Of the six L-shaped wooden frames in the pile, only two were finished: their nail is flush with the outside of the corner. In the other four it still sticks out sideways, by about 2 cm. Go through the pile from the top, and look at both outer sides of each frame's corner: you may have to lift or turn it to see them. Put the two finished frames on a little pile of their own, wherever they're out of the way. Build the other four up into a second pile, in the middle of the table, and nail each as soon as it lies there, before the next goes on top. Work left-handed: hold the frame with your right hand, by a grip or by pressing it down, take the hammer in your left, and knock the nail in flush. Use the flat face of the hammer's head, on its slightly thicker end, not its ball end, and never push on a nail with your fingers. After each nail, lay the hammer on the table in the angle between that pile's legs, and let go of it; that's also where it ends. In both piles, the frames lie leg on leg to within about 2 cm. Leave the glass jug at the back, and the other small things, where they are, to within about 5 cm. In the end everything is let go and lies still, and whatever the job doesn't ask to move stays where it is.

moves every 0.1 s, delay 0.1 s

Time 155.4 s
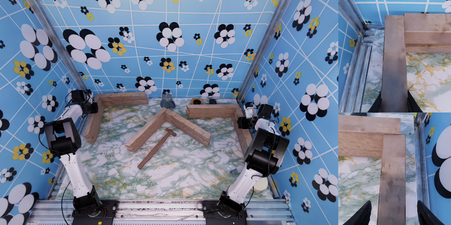C551 R611698393501577564600496503062 L372698424495575566600499508030

R500504509 L499508498
R500505509 L499508498
R499507510 L499508497
R499507510 L499508497
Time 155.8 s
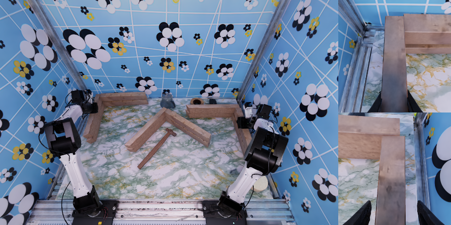C551 R611699394502577564600496502062 L372698425496574567600499508030

R499504509 L499508497
R500501507 L499508497
R499499506 L499507497497500501490
R499499505 L500507496497500501490
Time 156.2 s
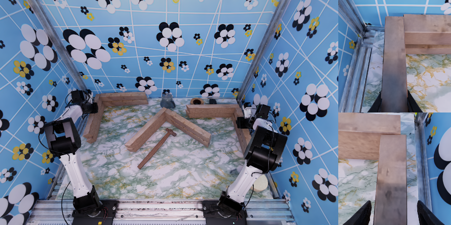C551 R612701396502577564600496502062 L372698425496574567600499508030

R499499504 L500507496497500501490
R499500504 L500507496497500501490
R499500503 L500507496497500501490
R499500502 L500507496497500501490
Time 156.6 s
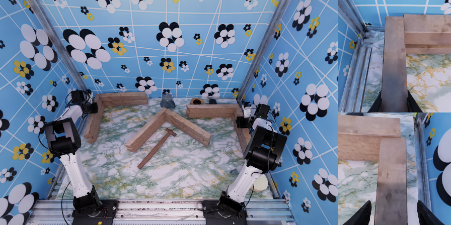C551 R611701396502576565600495502062 L372698425496574568600499508030

L500507496497500501490
L500507497497500501490
L500507497497500501490
L499507497
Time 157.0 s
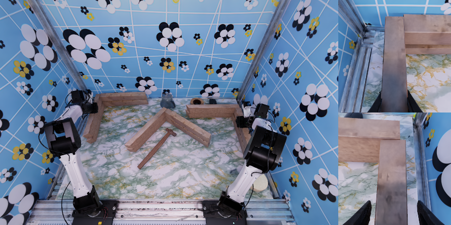C551 R611700397503576565600495501062 L372698425496574568600499508030

L499506496
L500507497
L500506497
L500506497
L499506497
L500506497
L499506497
L500506497
L499506497
L500506497
L499506497
L500505497
L500505497
R500501499500499500460 L500505497498500501540
R500501499500499500460 L499505497498500501540
R499501500500499500460 L500504497498500500540
R501501499499500500466 L503496501501499497510
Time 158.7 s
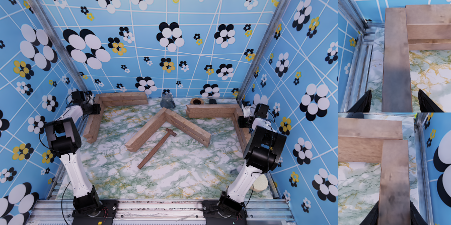C551 R611700397503576565600495501035 L371701423494576564600503507069

R502501499499500500466 L504490503504499497500
R502501499500500500466 L503489504504499497500
L502489504504499497500
L502489504504499497500
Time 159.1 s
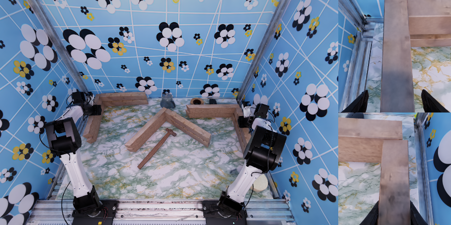C551 R611700397503576565600495501035 L371703423494577563600502507076

L502489504504500498500
L501490504504500499500
L501491503503500500500
L500492502
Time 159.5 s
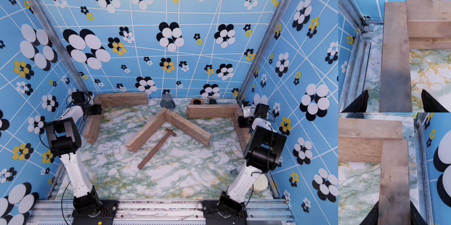C551 R611700397503576565600495501035 L371702424495576565600500508076

L500487498
L500482496
R499491500 L502470491
R499480500499499500490 L504462485
